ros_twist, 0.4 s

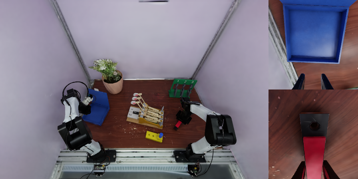R 243 -302 28, -3 0 -100, -69 -73 2, 28. L 276 437 142, 19 -6 -98, -30 -96 0, 24. Camera -123 67 884, 64 1 -77, 0 -100 -1

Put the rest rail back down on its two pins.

right_twist: {linear: {x: 0.026, y: 0.139, z: 0.191}, angular: {x: 0.00, y: -0.02, z: 0.49}}
right_gripper: {position: 0.017}
left_twist: {linear: {x: 0.000, y: 0.000, z: 0.000}, angular: {x: 0.00, y: 0.00, z: 0.00}}
left_gripper: {position: 0.024}
